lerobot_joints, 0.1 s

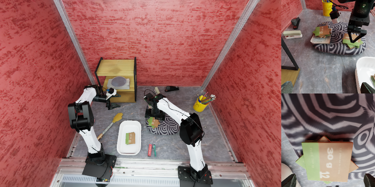R joints 42 123 108 -76 1 47, 306 -29 100, 0 -3 -100, -7 -100 2, 86. L joints 17 108 86 -76 69 99, 362 249 205, 22 -91 -36, -97 -23 -1, 87. Camera -118 13 883, 64 10 -76, 14 -99 -1
{"right_j1.pos": 42.0, "right_j2.pos": 122.7, "right_j3.pos": 108.3, "right_j4.pos": -75.9, "right_j5.pos": 0.9, "right_j6.pos": 46.7, "right_grip.pos": 99, "left_j1.pos": 17.4, "left_j2.pos": 108.1, "left_j3.pos": 86.4, "left_j4.pos": -76.1, "left_j5.pos": 69.0, "left_j6.pos": 99.2, "left_grip.pos": 99}

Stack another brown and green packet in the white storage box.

{"right_j1.pos": 42.5, "right_j2.pos": 122.7, "right_j3.pos": 106.2, "right_j4.pos": -72.8, "right_j5.pos": 2.3, "right_j6.pos": 48.4, "right_grip.pos": 100, "left_j1.pos": 17.4, "left_j2.pos": 108.1, "left_j3.pos": 86.4, "left_j4.pos": -76.1, "left_j5.pos": 69.0, "left_j6.pos": 99.2, "left_grip.pos": 100}
